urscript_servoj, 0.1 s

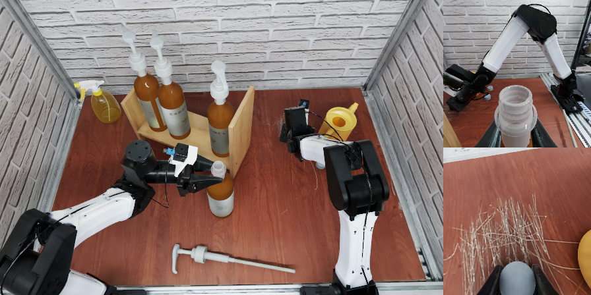R joints 10 125 75 3 19 18, 537 -271 25, 69 -21 -69, -28 -96 2, 31. L joints -25 90 43 47 68 1, 266 3 250, -6 -100 -1, -100 6 0, 29. Camera -49 -22 892, 52 2 -86, -2 -100 -3
servoj([0.1743, 2.1778, 1.3090, 0.0598, 0.3251, 0.3118]) # right
rq_move(166) # right
servoj([-0.4443, 1.5768, 0.7442, 0.8128, 1.1782, 0.0228]) # left
rq_move(171) # left

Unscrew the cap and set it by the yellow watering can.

servoj([0.1753, 2.1959, 1.3001, 0.1341, 0.3818, 0.3338]) # right
rq_move(255) # right
rq_move(255) # left
